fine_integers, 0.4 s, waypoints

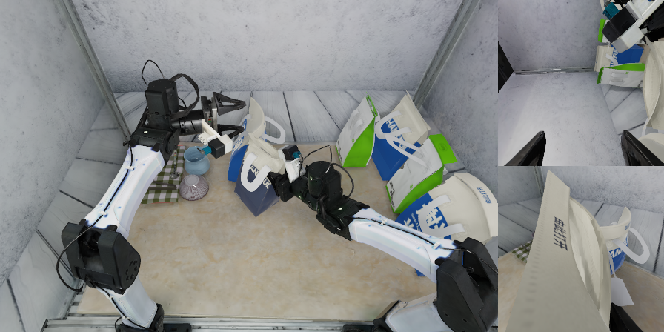R 372 -28 267, 77 59 -25, 61 -80 0, 47. L 398 72 437, 26 -96 -8, -3 8 -100, 70. Camera -142 41 870, 66 1 -75, 1 -100 -1
37189,-2781,26670,-20982,-7086,-16258,4722,39826,7248,43747,-2909,21734,-20043,7033

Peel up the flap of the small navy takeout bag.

37179,-2972,26566,-21081,-7029,-16232,355,39846,7308,43666,-2935,21743,-20040,7000
